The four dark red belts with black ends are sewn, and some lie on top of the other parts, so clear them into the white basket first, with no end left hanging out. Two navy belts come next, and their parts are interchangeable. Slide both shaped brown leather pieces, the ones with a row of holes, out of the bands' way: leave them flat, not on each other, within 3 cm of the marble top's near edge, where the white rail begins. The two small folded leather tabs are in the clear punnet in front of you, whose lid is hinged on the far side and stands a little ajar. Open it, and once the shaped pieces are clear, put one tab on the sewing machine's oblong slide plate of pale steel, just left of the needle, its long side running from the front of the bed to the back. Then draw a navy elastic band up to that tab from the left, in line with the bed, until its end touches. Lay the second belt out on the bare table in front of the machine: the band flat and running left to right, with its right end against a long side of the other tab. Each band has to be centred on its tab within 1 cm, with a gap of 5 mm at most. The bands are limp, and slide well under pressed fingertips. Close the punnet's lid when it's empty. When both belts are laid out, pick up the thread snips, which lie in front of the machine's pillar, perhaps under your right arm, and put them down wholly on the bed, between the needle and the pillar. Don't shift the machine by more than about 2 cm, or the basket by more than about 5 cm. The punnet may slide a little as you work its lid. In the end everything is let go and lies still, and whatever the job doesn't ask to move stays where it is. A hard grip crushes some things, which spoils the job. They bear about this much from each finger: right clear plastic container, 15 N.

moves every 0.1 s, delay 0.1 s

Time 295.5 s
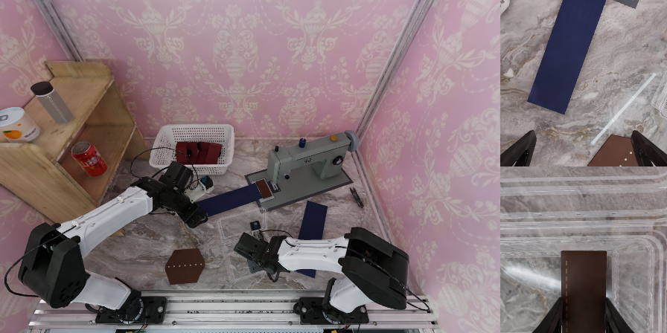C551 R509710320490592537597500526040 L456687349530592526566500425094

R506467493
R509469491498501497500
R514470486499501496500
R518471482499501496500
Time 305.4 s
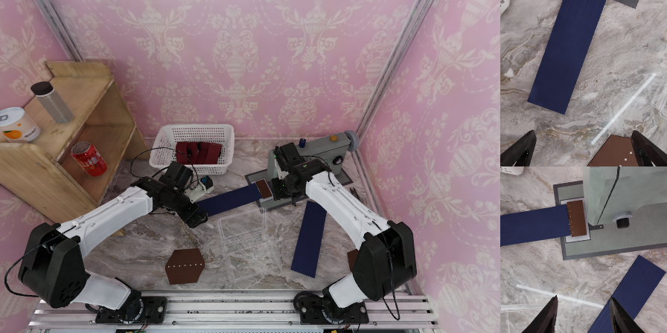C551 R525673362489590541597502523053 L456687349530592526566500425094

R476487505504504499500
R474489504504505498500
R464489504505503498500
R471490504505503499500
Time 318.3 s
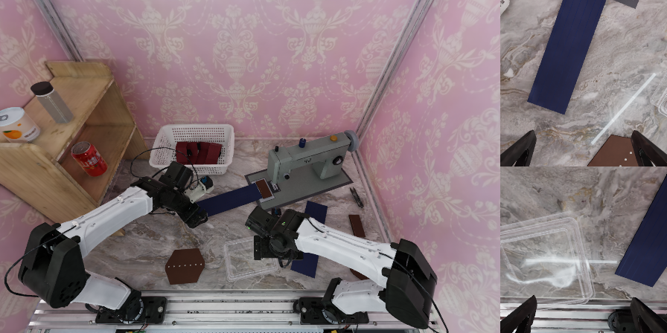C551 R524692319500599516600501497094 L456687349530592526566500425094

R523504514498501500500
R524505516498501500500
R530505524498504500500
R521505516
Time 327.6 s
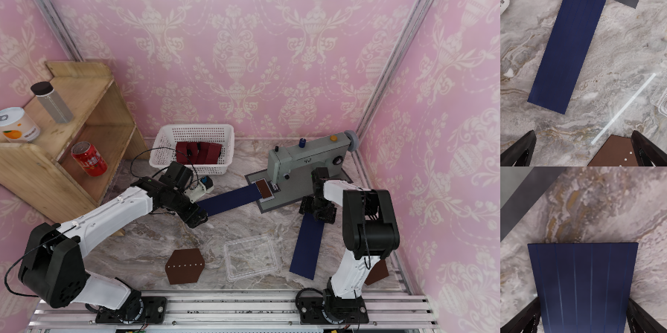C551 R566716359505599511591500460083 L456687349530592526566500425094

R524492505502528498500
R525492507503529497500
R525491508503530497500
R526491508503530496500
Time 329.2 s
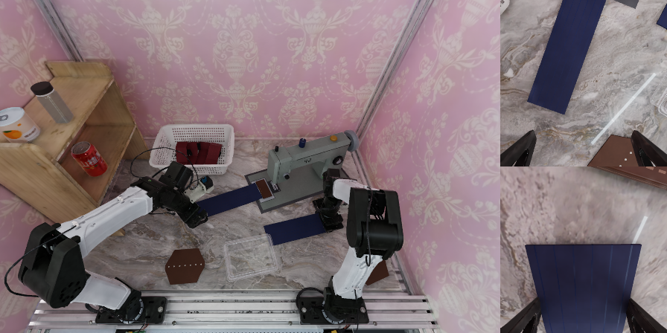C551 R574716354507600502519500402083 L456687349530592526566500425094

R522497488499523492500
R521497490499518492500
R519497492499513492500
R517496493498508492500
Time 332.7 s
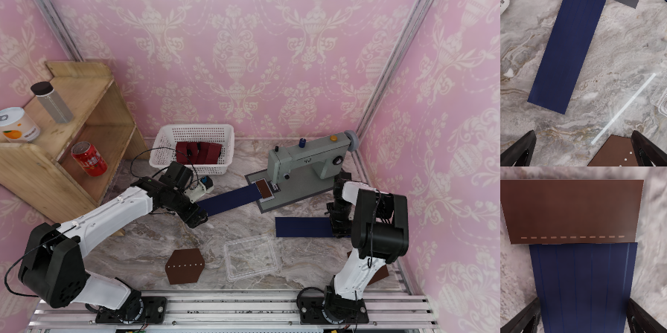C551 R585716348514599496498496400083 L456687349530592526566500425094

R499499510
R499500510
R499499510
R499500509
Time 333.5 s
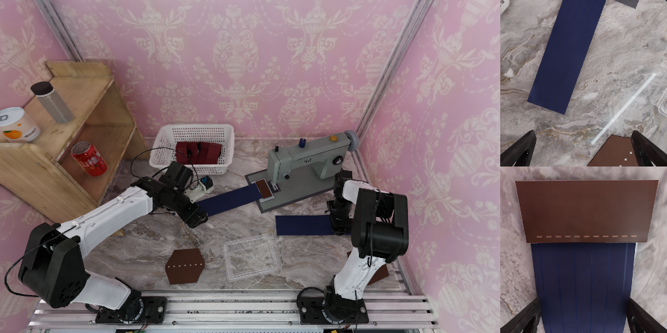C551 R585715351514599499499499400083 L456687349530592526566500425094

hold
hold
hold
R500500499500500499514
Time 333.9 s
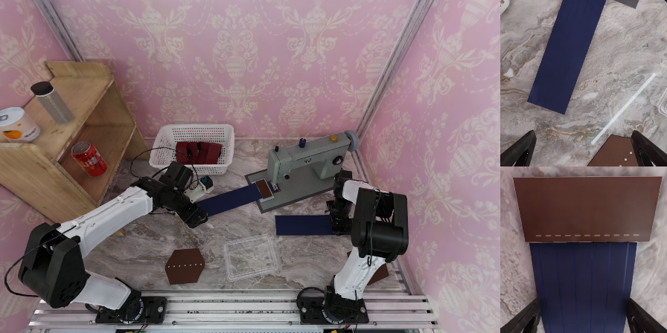C551 R585716351514599499499499400083 L456687349530592526566500425094

R500500499500501499512
R501500499499501499509
hold
hold
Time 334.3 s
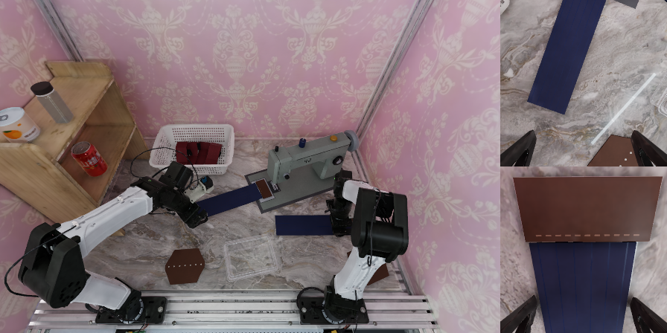C551 R585715351514599499499499400094 L456687349530592526566500425094

hold
R501488498499499499500
R501476498499498498500
R504472500500491494500
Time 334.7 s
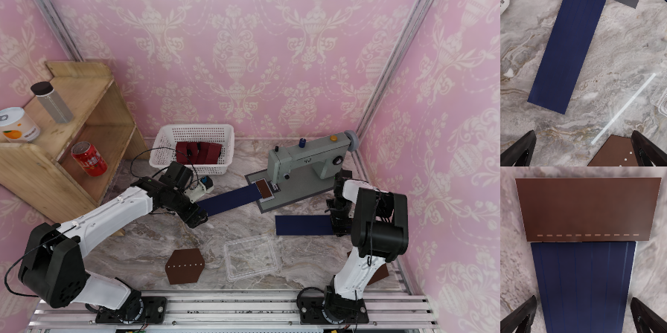C551 R585714351513599498499498400094 L456687349530592526566500425094

R506473500501485490500
R510479501502479486500
R513484503502476485500
R517488505502475484500
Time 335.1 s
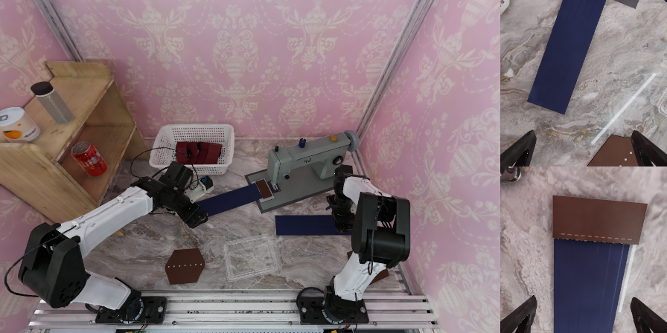C551 R587708352522597502513499401094 L456687349530592526566500425094

R519491507503474484500
R520491509505474484500
R521490512507474484500
R522489514509474484500
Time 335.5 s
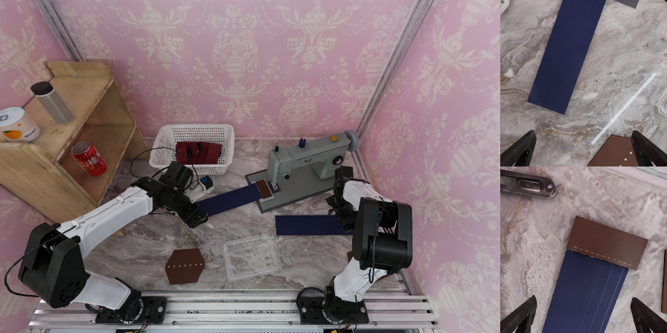C551 R591707353532594510536498407094 L456687349530592526566500425094

R523488516510474484500
R523487516511474484500
R523486518512474485500
R522485520513474485500
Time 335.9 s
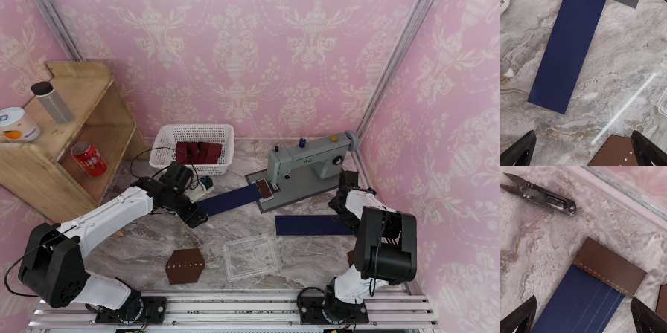C551 R596706354539589524556498417094 L456687349530592526566500425094

R521485522514474486500
R518485524515473487500
R516484525517472488500
R515482526518471489500
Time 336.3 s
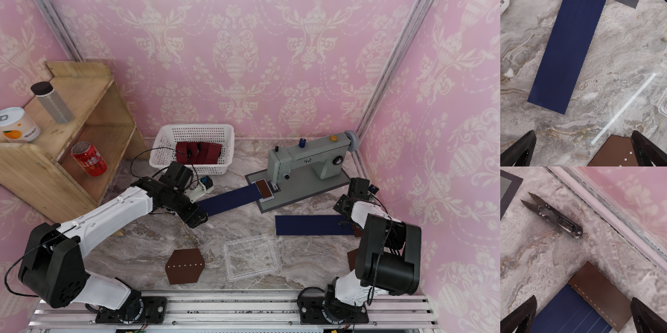C551 R604706356540582541574497433094 L456687349530592526566500425094

R515480527519471489500
R514478528520470490500
R513478528521470490500
R511479527521469490500
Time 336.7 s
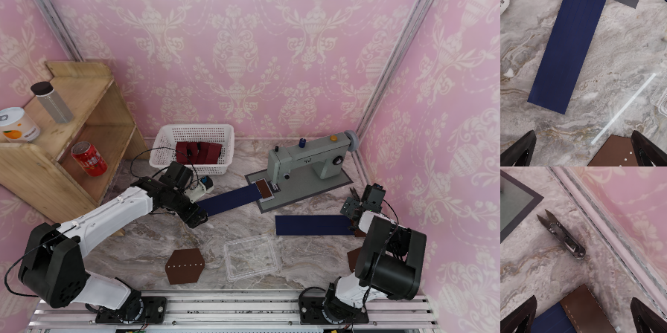C551 R610704359536574557585500447094 L456687349530592526566500425094

R509481526521469491500
R506483524520470492500
R503482522519472493500
R500482520518475493500
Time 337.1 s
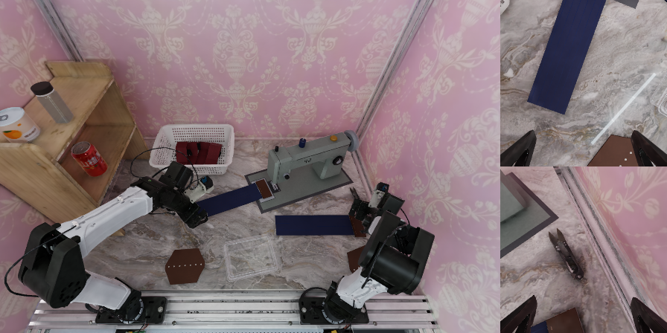C551 R615703363524565572594503466094 L456687349530592526566500425094

R497481517515480494500
R498480516514483494500
R501479516514484494500
R504480516515484495500
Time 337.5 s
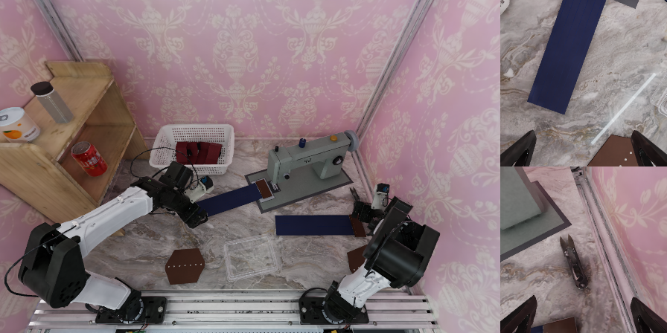C551 R615703365514559580598504480094 L456687349530592526566500425094

R505481515515483495500
R502481513513486495500
R499481511511489495500
R497482510509491495500
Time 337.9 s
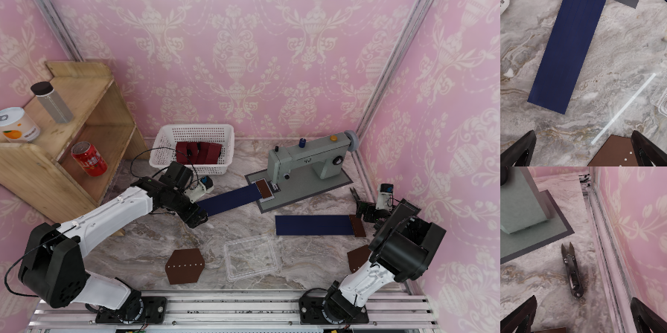C551 R617702367507554584599505488094 L456687349530592526566500425094

R498484508508493495500
R499485507507494496500
R499487506507495496500
R500489505506496497500
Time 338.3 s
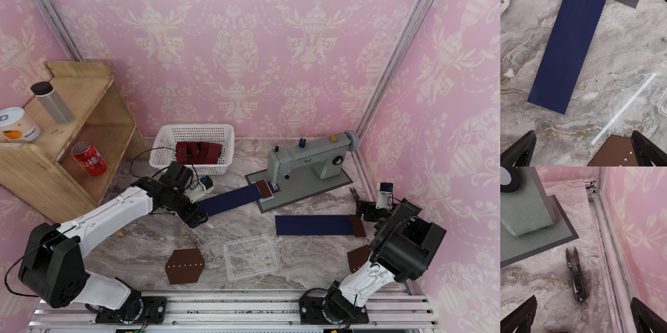C551 R616699368505550587600503493094 L456687349530592526566500425094

R500491504504498497500
R500495502
R500498501
hold
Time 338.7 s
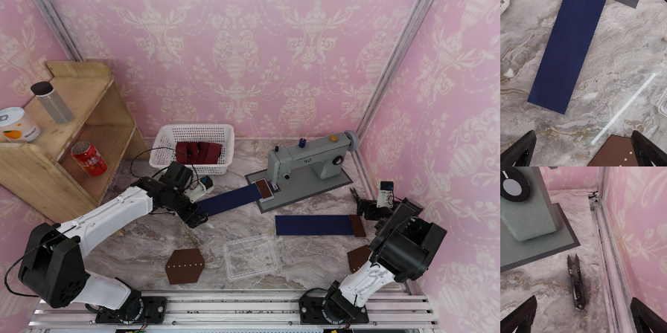C551 R617698369504547588600501495094 L456687349530592526566500425094

hold
hold
R497514504500502500494
R495526508500503500494
R494532508499504501489
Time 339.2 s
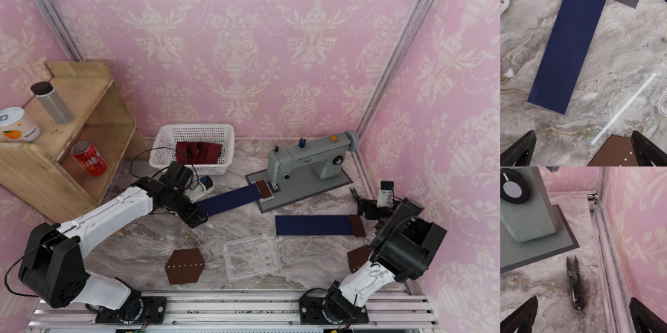C551 R617699371505545589600499495089 L456687349530592526566500425094

R493534507498504502489
R498525506499505501489
R501521507500505500489
R500520505500505500489
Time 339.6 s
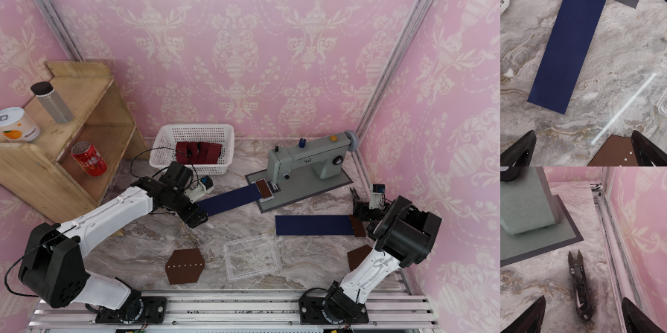C551 R615708373505547588600501494073 L456687349530592526566500425094

R499517504499504501489
R500514502499504501489
R500513501499504501489
R499515501499503501489
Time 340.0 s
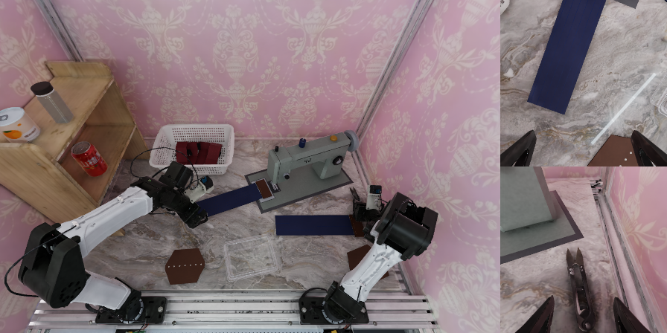C551 R615711375506546589600500493056 L456687349530592526566500425094

R498516502498503501490
R498515502498503502495
R499510501499503501500
R501507500499503501500
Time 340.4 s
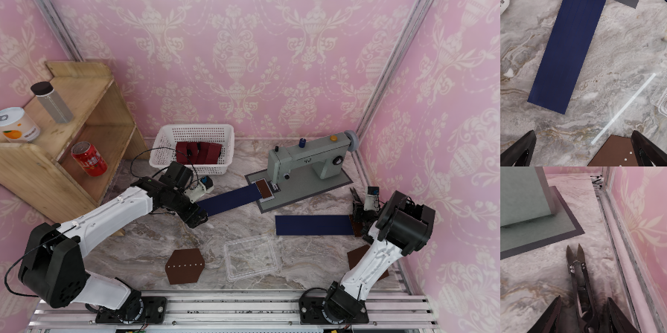C551 R614714375506547588600500493047 L456687349530592526566500425094

R502505500499503501500
R501506499498503502500
R501506499498503502500
R500506499498503502500
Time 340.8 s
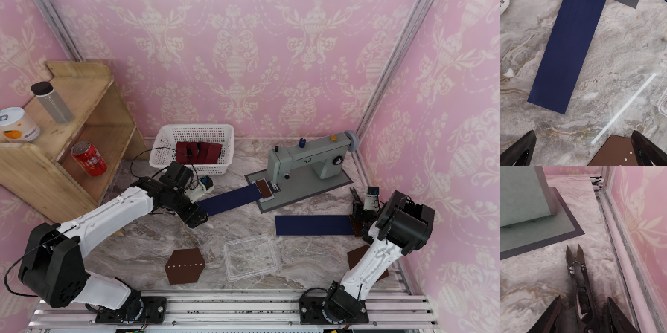C551 R614714375507546589600500493047 L456687349530592526566500425094

R500506499498503501500
R500505499
R500504499
R499504498
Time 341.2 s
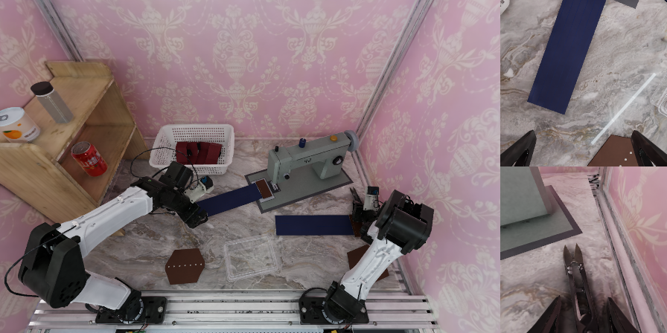C551 R614715376509546588600500490047 L456687349530592526566500425094

R499504498
R499504498
R498503498
R498503498
R498503498
R498503498
R498503498
R498503498499500501495
R498503498499500501495
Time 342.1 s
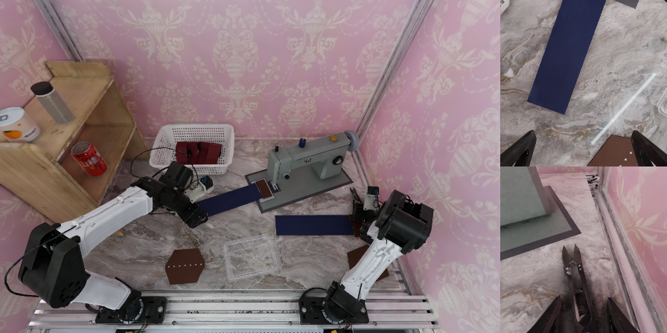C551 R615715376509547588599500490044 L456687349530592526566500425094

R498503498499499501492
R498503498499499502492
R498503498499499502492
R498503498499499501492
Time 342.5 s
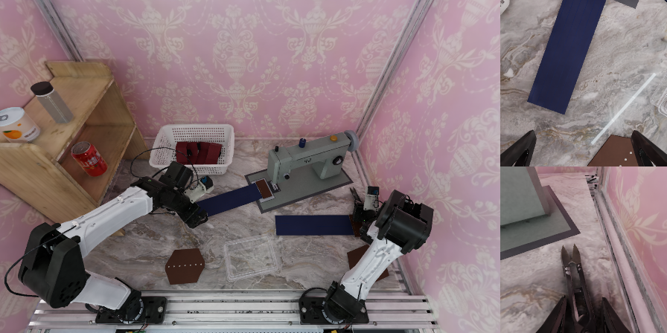C551 R615715376509547588599500490034 L456687349530592526566500425094

R498503498499499501492
R498503498499499501492
R498503498499499501492
R498503498499499501492
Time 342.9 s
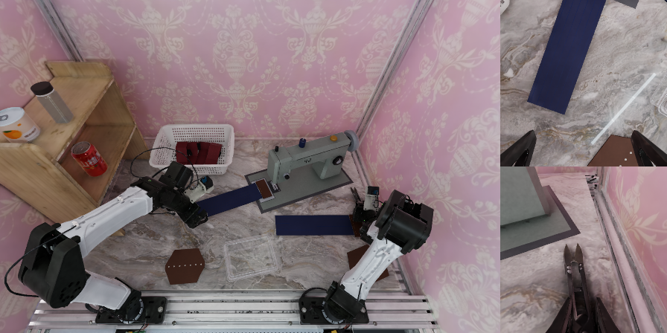C551 R615715376509546588599500490022 L456687349530592526566500425094

R498503498499499501492
R498503498499499501492
R498502499499500501495
R499502499499500501495
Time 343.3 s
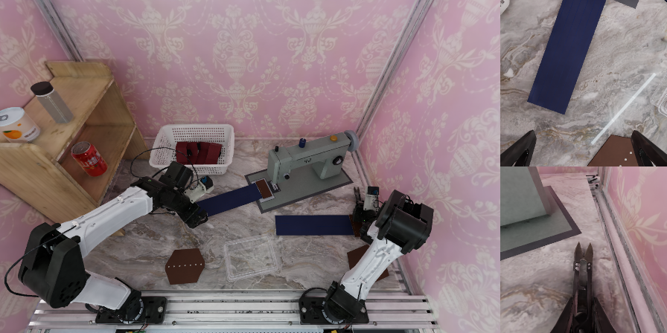C551 R614715376509546588600500490020 L456687349530592526566500425094

R499502499500500500506
hold
hold
hold
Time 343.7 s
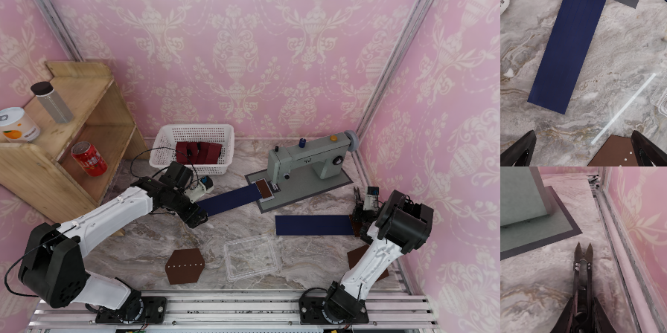C551 R614715376508546588600500491020 L456687349530592526566500425094

hold
hold
R501485495
R502470491
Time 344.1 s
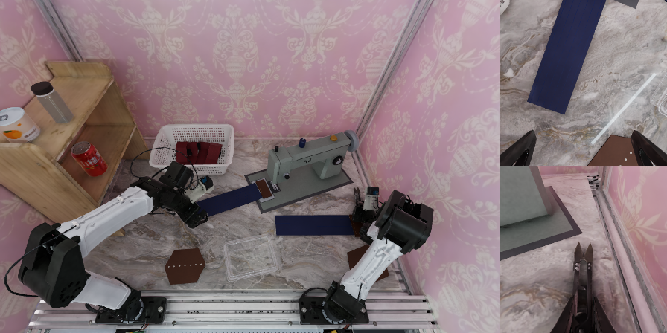C551 R614715376508546588600500491020 L456687349530592526566500425094

R487466494499498500500
R475464502501496498500
R482466510505496495500
R478469517507496494500
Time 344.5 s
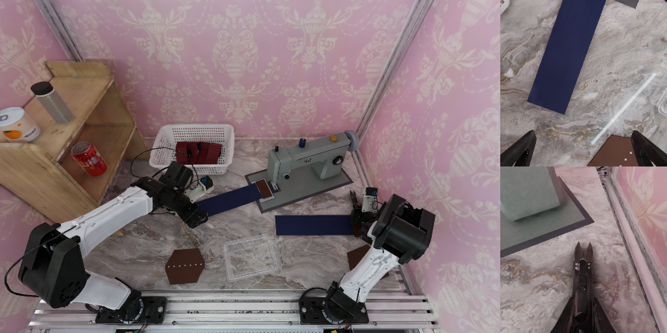C551 R605713371501555584600507494020 L456687349530592526566500425094

R479470520509498493500
R472468523510498492500
R479467523511499492500
R481466524512500493500
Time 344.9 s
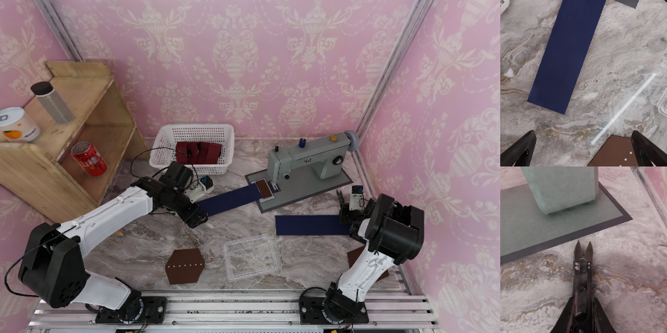C551 R593714373495557582600507502020 L456687349530592526566500425094

R481465525513501493500
R472464526513499493500
R479464525513500494500
R479464525513501495500
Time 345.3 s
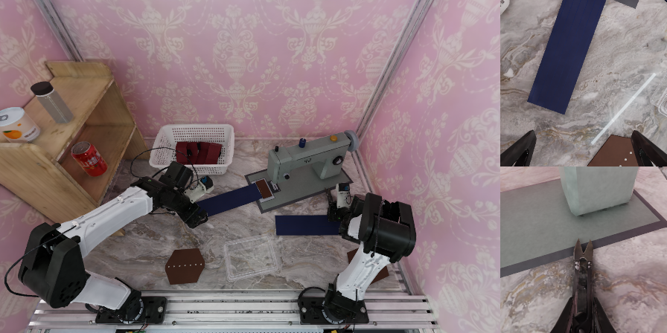C551 R582714375491558581600506507020 L456687349530592526566500425094

R478464527514501495500
R470464528514500495500
R477464526514501496500
R478467528514501496500
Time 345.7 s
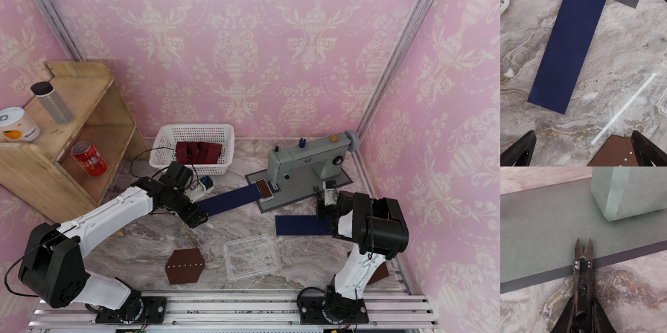C551 R571714378488558581599504511020 L456687349530592526566500425094

R476470530514501497500
R472471533515500498500
R478471532514501498500
R489476533514502499500
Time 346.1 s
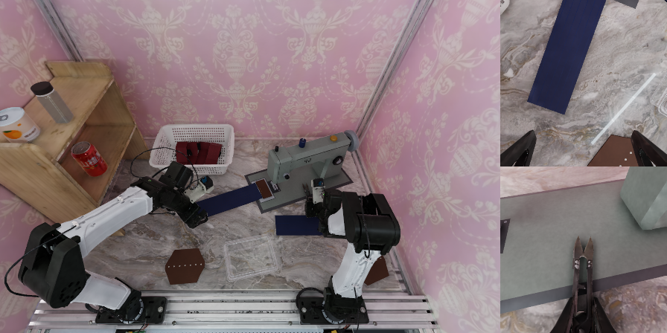C551 R561714381486557581599502515020 L456687349530592526566500425094

R496481534513503499500
R498484534512503500500
R497487529510503500500
R497490523508503500500
